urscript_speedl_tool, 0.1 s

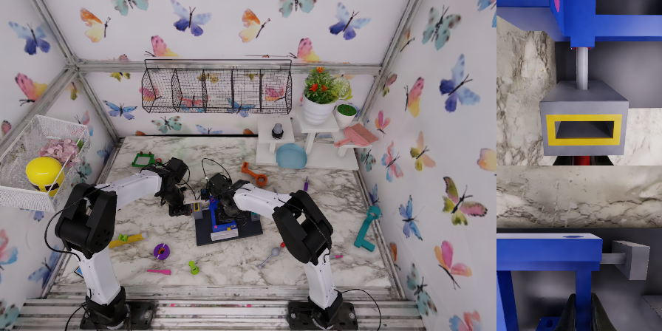R -50 831 445, -6 96 27, 98 1 20, 12. L -221 832 459, 23 97 5, 20 0 -98, 15. Camera 881, 1 77 63, 100 -1 0

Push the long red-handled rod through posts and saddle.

speedl(in_tool([-0.003, -0.001, 0.003, 0.00, 0.00, 0.00]), a=5) # right
rq_move(255) # right
speedl(in_tool([0.000, 0.000, 0.000, 0.00, 0.00, 0.00]), a=5) # left
rq_move(221) # left
